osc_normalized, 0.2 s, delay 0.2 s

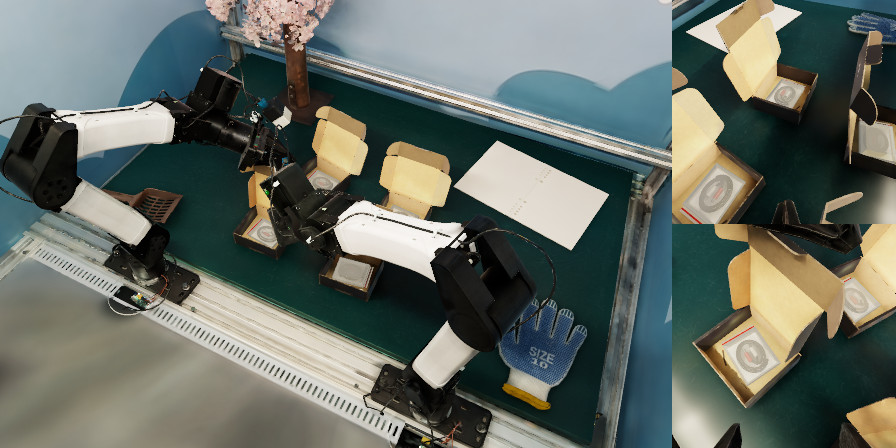R 162 47 157, 53 52 -67, 74 -67 7, 55. L 270 122 177, 35 -81 -46, -92 -39 0, 0. Camera -366 -309 899, 57 29 -77, 45 -89 0

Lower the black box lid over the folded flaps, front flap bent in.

[0.000, 0.000, 0.000, 0.000, 0.000, 0.000, -0.19, -0.059, 0.001, -0.020, 0.011, -0.003, -0.069, 1.00]
